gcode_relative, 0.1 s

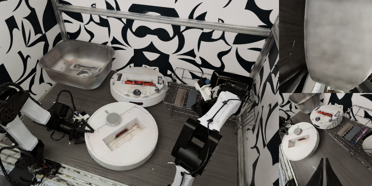R 345 -306 243, 41 64 -66, 72 -66 -20, 4. L 189 136 52, 11 -95 -29, 8 -28 96, 80. Camera -285 -271 892, 68 23 -69, 31 -95 0

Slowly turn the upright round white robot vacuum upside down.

T1 G91 G1 X0.0 Y0.0 Z0.0 A0.0 B0.0 C0.0 S4.2
T2 G91 G1 X-0.4 Y-0.4 Z6.3 A-1.1 B-0.1 C-0.2 S50.3
